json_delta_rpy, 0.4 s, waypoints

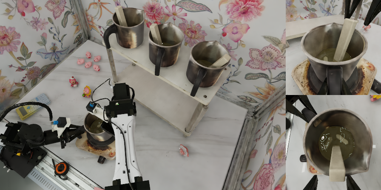R 246 -22 184, -8 47 -88, 99 13 -2, 42. L 181 87 127, 76 -58 -30, -61 -80 1, 18. Camera 51 -301 880, 47 28 -84, 51 -86 0

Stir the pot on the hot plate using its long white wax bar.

{"right": {"position": {"x": 5.9, "y": 10.9, "z": -10.7}, "rotation": {"roll": 0.4, "pitch": -1.6, "yaw": -0.4}}, "left": {"position": {"x": -0.5, "y": 0.8, "z": -3.0}, "rotation": {"roll": 1.3, "pitch": 0.5, "yaw": -0.2}, "grip": 0.00}}
